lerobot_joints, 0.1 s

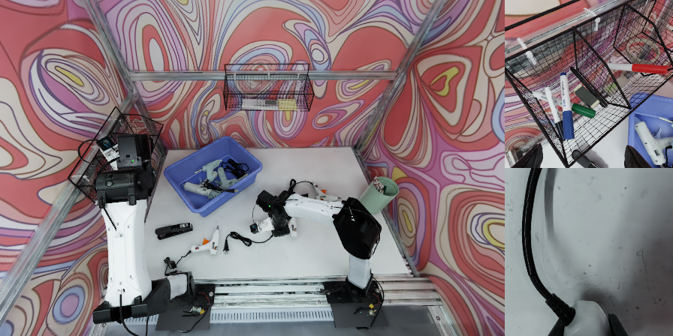R joints 49 111 75 -54 0 -53, 228 -44 28, 1 -1 -100, 98 19 0, 29. L joints 6 73 107 -79 -35 -29, 252 425 405, 51 63 -59, 77 -64 -2, 65. Camera -120 65 886, 63 -1 -77, -2 -100 0
{"right_j1.pos": 48.7, "right_j2.pos": 110.6, "right_j3.pos": 74.7, "right_j4.pos": -54.5, "right_j5.pos": -0.3, "right_j6.pos": -52.6, "right_grip.pos": 31, "left_j1.pos": 5.8, "left_j2.pos": 73.4, "left_j3.pos": 107.5, "left_j4.pos": -78.8, "left_j5.pos": -34.8, "left_j6.pos": -28.5, "left_grip.pos": 70}

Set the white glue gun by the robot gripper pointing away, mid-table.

{"right_j1.pos": 48.6, "right_j2.pos": 112.3, "right_j3.pos": 73.6, "right_j4.pos": -51.9, "right_j5.pos": -0.6, "right_j6.pos": -52.0, "right_grip.pos": 56, "left_j1.pos": 5.8, "left_j2.pos": 73.4, "left_j3.pos": 107.5, "left_j4.pos": -78.9, "left_j5.pos": -34.8, "left_j6.pos": -28.5, "left_grip.pos": 70}
